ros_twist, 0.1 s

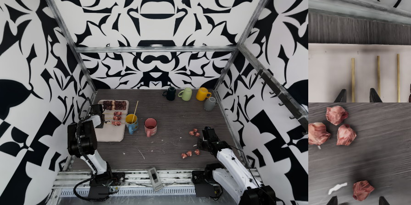R 188 -302 46, 40 -9 -91, -19 -98 1, 52. L 380 445 33, 38 39 -84, 91 -4 40, 32. Camera -128 41 909, 62 -2 -78, -2 -100 1

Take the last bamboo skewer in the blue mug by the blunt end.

right_twist: {linear: {x: 0.000, y: 0.000, z: 0.000}, angular: {x: 0.00, y: 0.00, z: 0.00}}
right_gripper: {position: 0.052}
left_twist: {linear: {x: -0.035, y: -0.068, z: 0.123}, angular: {x: 0.25, y: -0.17, z: -0.31}}
left_gripper: {position: 0.032}
